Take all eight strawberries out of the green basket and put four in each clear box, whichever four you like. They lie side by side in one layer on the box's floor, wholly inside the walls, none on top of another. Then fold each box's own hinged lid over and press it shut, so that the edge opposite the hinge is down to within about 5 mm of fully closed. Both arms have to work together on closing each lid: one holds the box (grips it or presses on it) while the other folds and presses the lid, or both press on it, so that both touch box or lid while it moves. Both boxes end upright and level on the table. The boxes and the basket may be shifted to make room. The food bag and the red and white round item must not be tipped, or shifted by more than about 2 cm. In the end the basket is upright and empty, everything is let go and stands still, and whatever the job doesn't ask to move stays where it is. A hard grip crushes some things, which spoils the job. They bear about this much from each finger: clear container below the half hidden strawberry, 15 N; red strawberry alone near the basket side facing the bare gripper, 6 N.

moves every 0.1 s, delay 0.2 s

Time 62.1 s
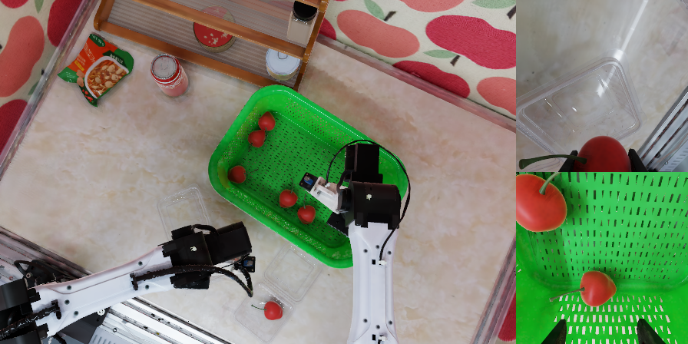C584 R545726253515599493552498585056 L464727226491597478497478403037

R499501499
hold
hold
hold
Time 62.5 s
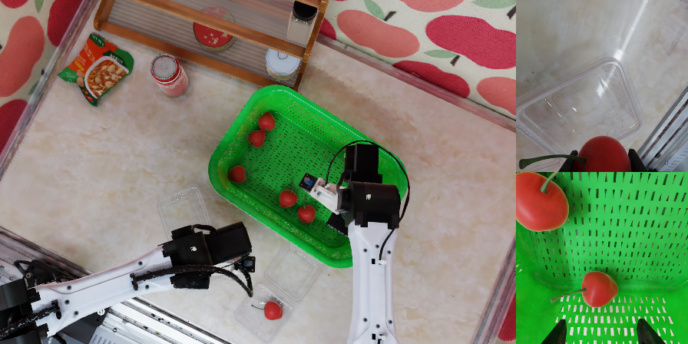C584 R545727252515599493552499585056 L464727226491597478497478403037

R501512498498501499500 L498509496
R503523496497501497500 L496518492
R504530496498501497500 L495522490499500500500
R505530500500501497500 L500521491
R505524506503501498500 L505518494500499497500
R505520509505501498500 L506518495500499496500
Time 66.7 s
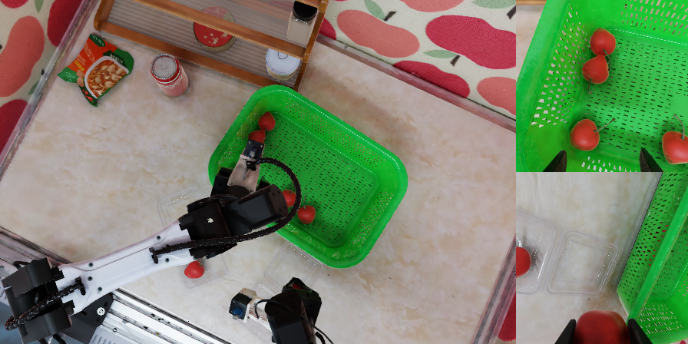C584 R512713216501591541520460589041 L492720274515583553596501471055

R482513480495495500500 L501511528507478498500
R487515483494496500500 L497506523507483499500
R489517486494496500500 L496502519506486499500
R488519485494495500500 L498501519506488499500
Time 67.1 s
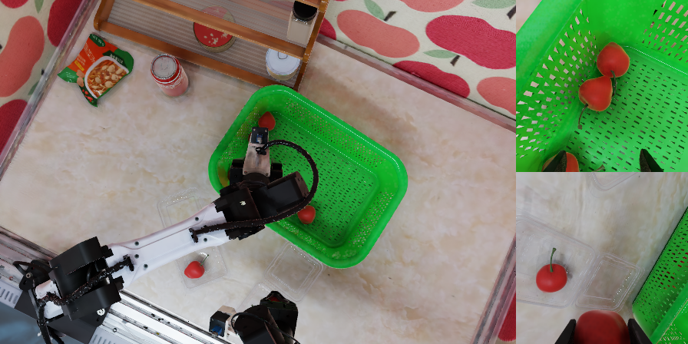C584 R504716209499593536512465593041 L496729281504582558600500494055

R489518486494495500500 L498503518506489500500
R491511490497497501500 L497501514505492501500
R491510493497497502500 L497498512505494501500
R492510494497497502500 L497496510505496501500
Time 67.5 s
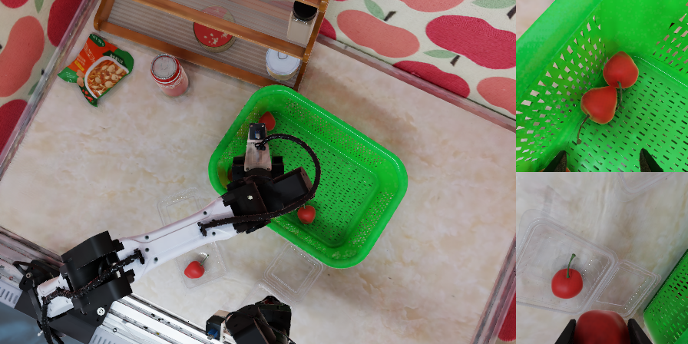C584 R502721206500595530508470595041 L496731284500580560600498503055

R492512494497497502500 L498495510505496501500
R492513494497496503500 L498495510504497501500
R492513494497496503500 L499495509504497501500
R492512495497495503500 L498497508504498501500
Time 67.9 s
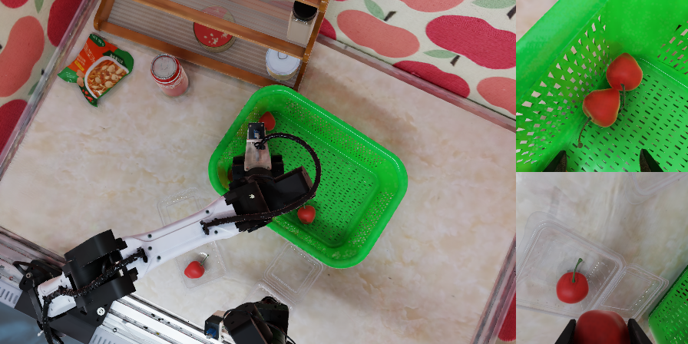C584 R502723205501596527507473596041 L496731285498580560600499505055

R492509497498495503500 L498499505502498501500
R493506497499496503500 L498500503
R494503497500496502500
R495503497500496502500
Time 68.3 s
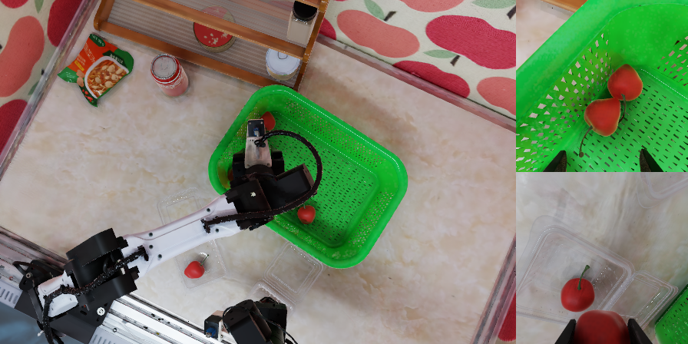C584 R501726205500597525507475597041 L496730287496578563600499507055

R495503496500497502500
R495503496500497502500
R495502497500497502500
R496499499500497502500
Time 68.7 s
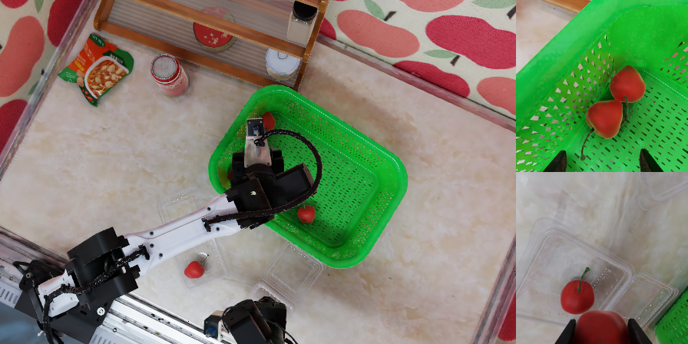C584 R501726204499597525506475597041 L495730287496578563600499508055

R497498500
R499498500
hold
hold
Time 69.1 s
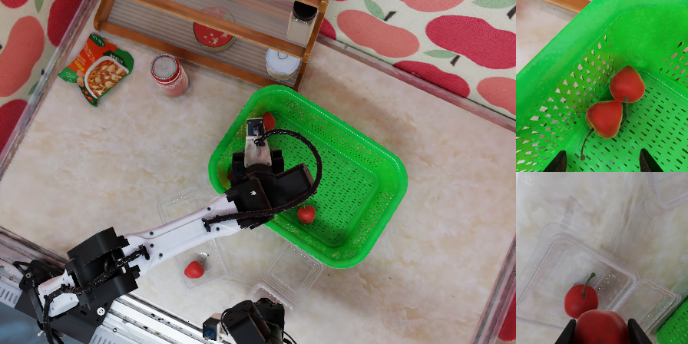C584 R500727204497597524504476597041 L495730287496578563600499508055

hold
hold
hold
L501509507500497497500
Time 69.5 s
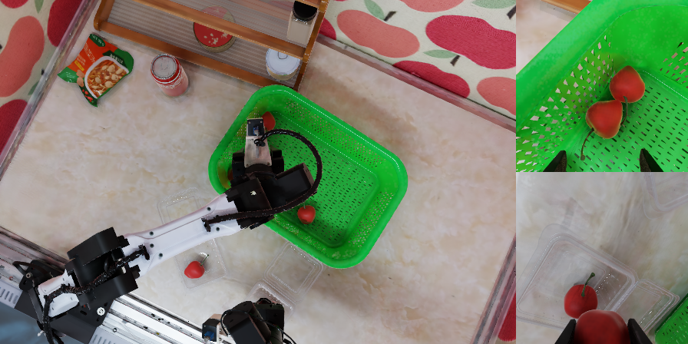C584 R499727204497597525504476597041 L495730287496578563600499508055

L501518514501494494500
L501525519500494494500
L501527521500495495500
R498510503 L501526518500497496500
R496521506501501500500 L503522515500499497500
R496527508 L502515509
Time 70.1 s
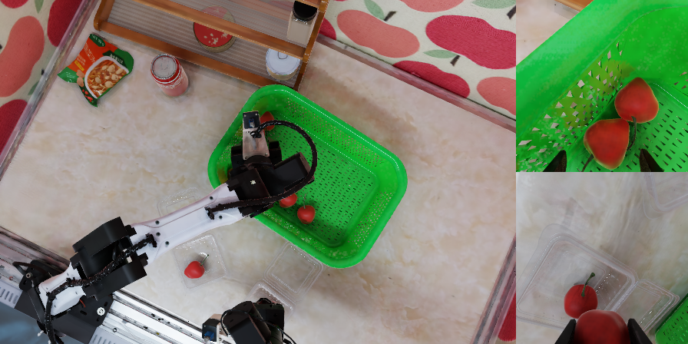C584 R499727204497597525504475597041 L494736293494577563599496514055

R496529509 L500511506
R496524511 L499507503
R496522512502502501500 L499506502
R497521510 L499506501
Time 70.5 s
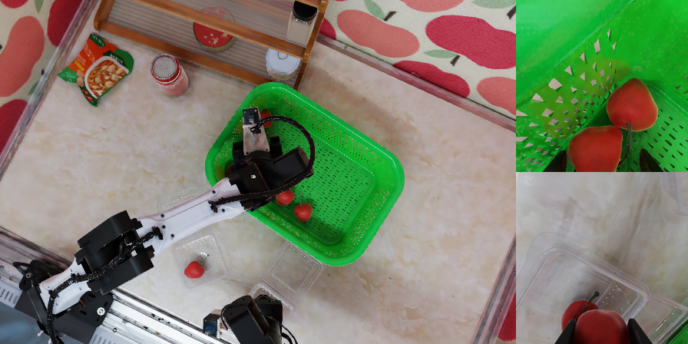C584 R499734205497597524503476597041 L495739295496577563599493515055

R497520508 L499507501
R499515505 L498507501499501501480
R501511502 L498506500499501501480
R501505503 L498505499499501501489
